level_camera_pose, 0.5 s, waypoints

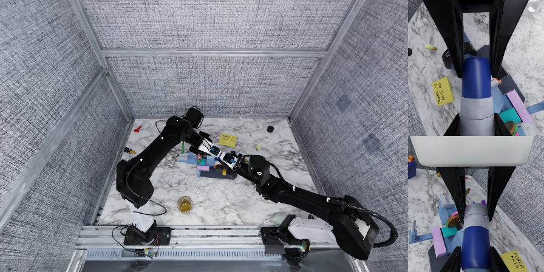R 80 661 411, -75 20 63, 52 -42 74, 29. L 28 654 444, 60 80 4, -52 42 -74, 33. Camera 878, 0 78 63, 100 0 0
R520665353425520563552458574029 L507664361560580504448542426033

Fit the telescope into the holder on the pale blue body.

R520665353425519564552458574042 L507664361560580504448542426019
